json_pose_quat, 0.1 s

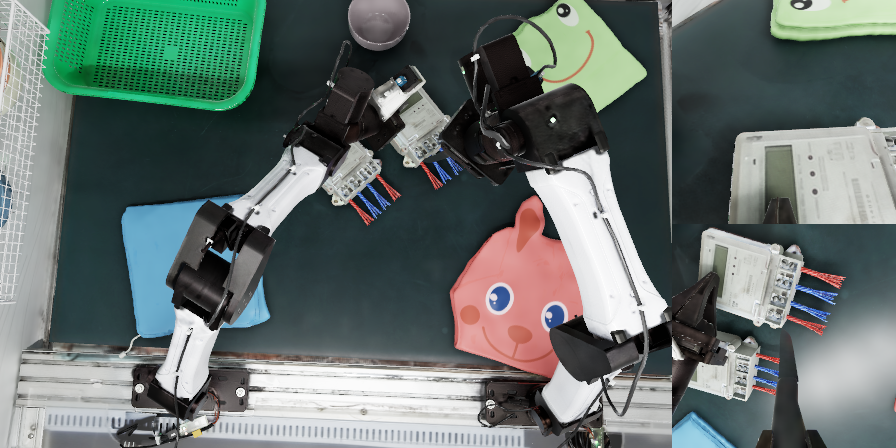R 388 -111 224, 16 13 -98, -55 -81 -20, 18. L 511 -41 64, 48 -67 -57, -82 -58 -1, 0. Camera 175 59 940, 13 1 -99, 4 -100 0
{"right": {"position": [0.388, -0.111, 0.224], "rotation": [0.085, -0.949, 0.298, -0.060], "gripper": 0.018}, "left": {"position": [0.511, -0.041, 0.064], "rotation": [0.208, 0.786, -0.409, 0.414], "gripper": 0.000}}

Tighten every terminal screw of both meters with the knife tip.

{"right": {"position": [0.390, -0.111, 0.240], "rotation": [0.061, -0.993, -0.001, -0.097], "gripper": 0.000}, "left": {"position": [0.506, -0.038, 0.054], "rotation": [0.209, 0.792, -0.412, 0.400]}}
